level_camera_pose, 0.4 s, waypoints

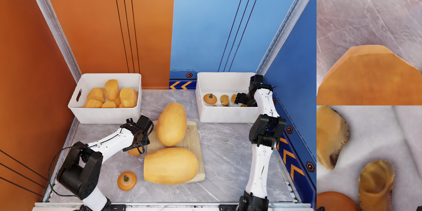R 529 809 692, 17 92 36, 91 -1 -41, 93. L -127 815 442, -15 91 38, 94 2 34, 88. Camera 873, 0 76 65, 100 1 0
R632702423517592536591499459093 L468704360485591538594502534088

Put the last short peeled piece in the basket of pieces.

R615680421511589544598498481093 L464679364482588544593500538058
